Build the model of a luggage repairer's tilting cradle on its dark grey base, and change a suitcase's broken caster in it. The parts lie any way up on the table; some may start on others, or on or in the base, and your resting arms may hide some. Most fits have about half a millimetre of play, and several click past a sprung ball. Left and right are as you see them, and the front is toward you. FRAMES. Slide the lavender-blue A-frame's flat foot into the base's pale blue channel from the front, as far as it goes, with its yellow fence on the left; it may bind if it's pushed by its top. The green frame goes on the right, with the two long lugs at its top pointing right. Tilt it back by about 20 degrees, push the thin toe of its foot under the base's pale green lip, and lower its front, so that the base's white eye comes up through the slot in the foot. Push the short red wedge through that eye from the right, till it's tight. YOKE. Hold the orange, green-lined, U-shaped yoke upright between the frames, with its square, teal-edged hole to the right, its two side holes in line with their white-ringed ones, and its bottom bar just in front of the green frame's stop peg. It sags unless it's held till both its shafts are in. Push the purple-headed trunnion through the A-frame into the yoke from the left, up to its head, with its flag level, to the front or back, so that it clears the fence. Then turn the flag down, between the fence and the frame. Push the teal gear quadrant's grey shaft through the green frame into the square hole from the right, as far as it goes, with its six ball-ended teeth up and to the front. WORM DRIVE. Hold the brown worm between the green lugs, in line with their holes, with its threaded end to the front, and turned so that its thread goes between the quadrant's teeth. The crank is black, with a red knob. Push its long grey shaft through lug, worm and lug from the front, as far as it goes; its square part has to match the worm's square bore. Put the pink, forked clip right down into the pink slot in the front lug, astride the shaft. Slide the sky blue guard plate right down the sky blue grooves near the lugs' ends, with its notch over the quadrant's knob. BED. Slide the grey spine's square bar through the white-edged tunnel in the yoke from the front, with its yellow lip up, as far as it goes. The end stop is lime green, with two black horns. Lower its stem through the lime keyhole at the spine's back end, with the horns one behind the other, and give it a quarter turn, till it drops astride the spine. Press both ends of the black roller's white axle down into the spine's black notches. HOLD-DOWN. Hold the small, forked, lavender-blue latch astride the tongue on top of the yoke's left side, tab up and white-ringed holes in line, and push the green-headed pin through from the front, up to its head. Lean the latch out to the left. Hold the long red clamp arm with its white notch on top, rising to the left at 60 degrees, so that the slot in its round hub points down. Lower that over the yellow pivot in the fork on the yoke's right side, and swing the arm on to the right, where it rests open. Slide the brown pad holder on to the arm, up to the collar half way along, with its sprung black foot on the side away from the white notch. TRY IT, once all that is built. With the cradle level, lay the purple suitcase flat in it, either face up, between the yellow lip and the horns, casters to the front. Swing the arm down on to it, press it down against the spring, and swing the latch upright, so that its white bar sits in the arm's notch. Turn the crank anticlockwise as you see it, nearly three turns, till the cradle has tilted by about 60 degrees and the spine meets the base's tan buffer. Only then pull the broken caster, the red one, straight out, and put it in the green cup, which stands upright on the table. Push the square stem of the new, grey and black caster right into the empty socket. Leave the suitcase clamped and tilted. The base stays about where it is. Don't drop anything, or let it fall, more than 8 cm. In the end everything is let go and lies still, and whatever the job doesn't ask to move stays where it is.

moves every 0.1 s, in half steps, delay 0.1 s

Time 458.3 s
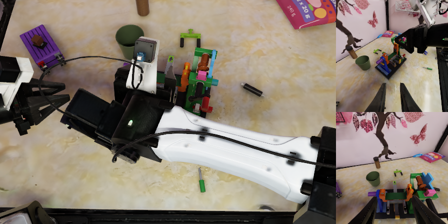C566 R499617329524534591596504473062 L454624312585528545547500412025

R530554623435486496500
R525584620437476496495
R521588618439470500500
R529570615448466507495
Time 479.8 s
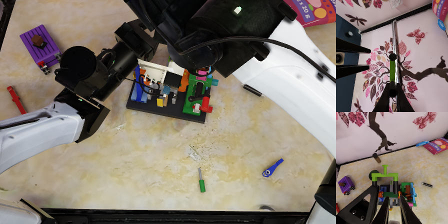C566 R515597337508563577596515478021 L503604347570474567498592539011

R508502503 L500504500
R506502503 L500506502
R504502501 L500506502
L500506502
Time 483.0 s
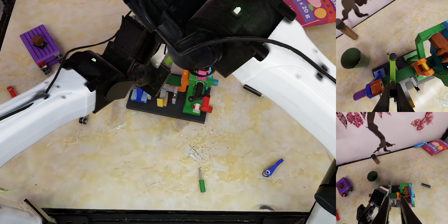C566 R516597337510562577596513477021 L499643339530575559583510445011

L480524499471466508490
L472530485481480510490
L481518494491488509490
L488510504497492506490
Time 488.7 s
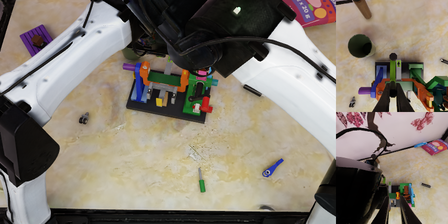C566 R516597337509563577597513477021 L498640350509589545598500479011

R541500507474444483500
R563488506473426481500
R559500505471410480500
R537514507471398480500
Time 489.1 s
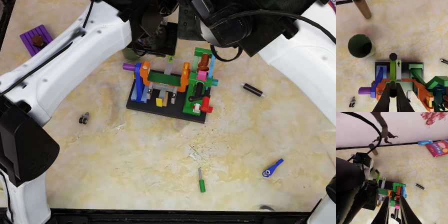C566 R524600341500573568600503496021 L498640350509589545598500479011

R500552516469390480500
R478586521467384480500
R473598522470380490500
R477594521476378501500
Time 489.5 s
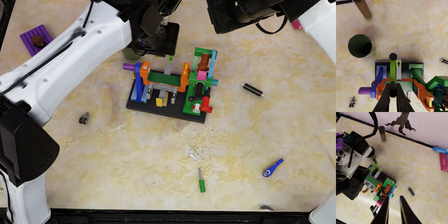C566 R529607347481584551592497540021 L498640350509589545598500479011

R488572518488380518500
R494554517498380531500
R501538520514384545500
R505530524523390555500
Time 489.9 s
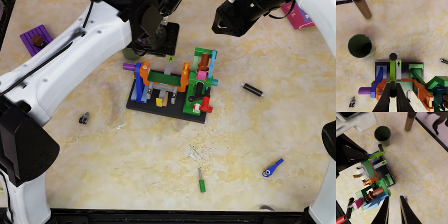C566 R531622354457586527561506579021 L498640350509589545598500479011

R518516528538402564500
R527502535552414572500
R535510536558432575500 L517500504504500499490
R539526539560446577500 L531500508
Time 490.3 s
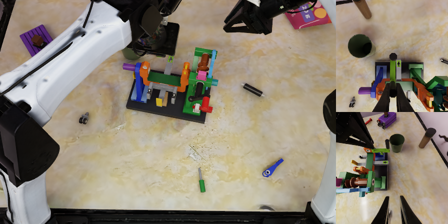C566 R538629362429569514522504597021 L498639350509589545598500479011

R508558513534464558500 L539508509
R475584491511478539500 L537522509504500499490
R455576465495486523500 L519534506
R448558458492490517500 L509534507
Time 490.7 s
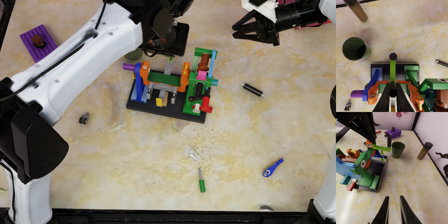C566 R544642364414550510508495600021 L504640350510588546598501478011

R459528463494494515500 L501536504
R470508468494496513500 L496532502498498502490
R479480478498498512500 L498520502
R484464486502498512500 L501508504
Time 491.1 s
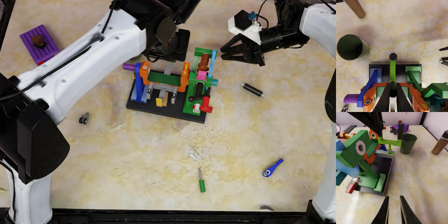C566 R539654359413549504506501600021 L504644350509589546598502478011

R484458488502498512500 L501508504
R486462486499498510500 L501508504
R486464484497498510500 L501508504
R486466484497498510500 L500510502
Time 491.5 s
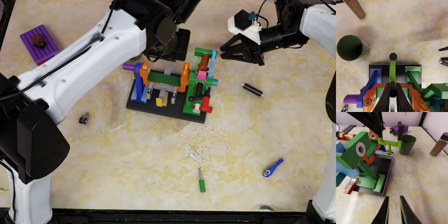C566 R539653359413548505506500600021 L504644350509588546598501479011

R488470485497498508500 L498510500
R493480489497498506500 L498508500
R497494492
R499502496
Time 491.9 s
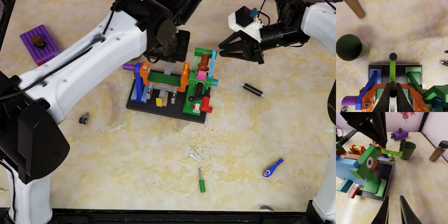C566 R537649358411545505505499600021 L504645350509588546598501479011

R500504498
R502504500
R502504502
R500504502
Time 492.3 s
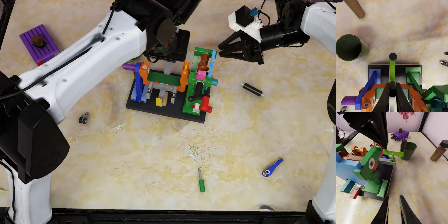C566 R537648357410544504505501600021 L504645350509588546598501479011

R501504504
R501504504
R501504504
R501504504
R501504504
R501504504
R501504504
R500504502
R500504502
R502506502
R502506500
R502506500
R502506500
R500506500
R500504500
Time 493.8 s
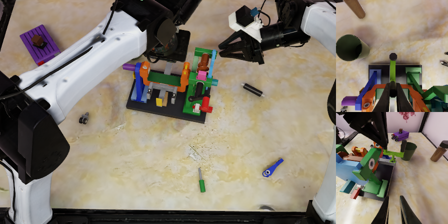C566 R537648357410544504505501600021 L504645350509588546598501479011

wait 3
L500506498
L499510496
L500512498
L500506500
